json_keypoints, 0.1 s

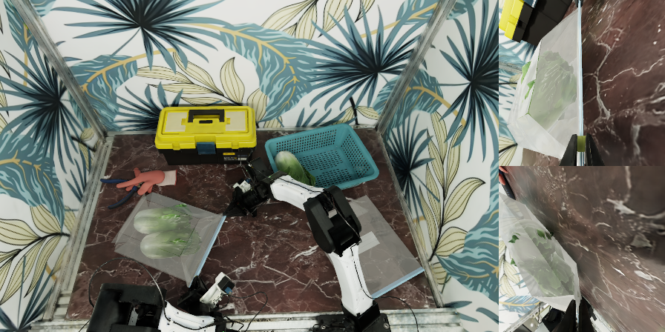R 346 59 59, -21 80 -57, -27 -60 -75, 5. L 130 140 66, 89 15 -42, -27 -58 -77, 8. Camera -97 2 996, 56 -2 -83, -3 -100 1
{"right": {"points": [371.1, -37.1, 126.4, 348.9, 66.1, 67.9, 342.3, 51.1, 49.2]}, "left": {"points": [22.7, 122.2, 116.6, 126.2, 131.5, 55.0, 133.7, 147.8, 76.3]}}

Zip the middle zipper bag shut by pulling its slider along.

{"right": {"points": [371.8, -38.0, 127.9, 350.3, 63.5, 66.9, 345.0, 51.4, 51.8]}, "left": {"points": [9.9, 130.1, 119.1, 113.6, 143.4, 59.3, 118.8, 155.5, 74.3]}}
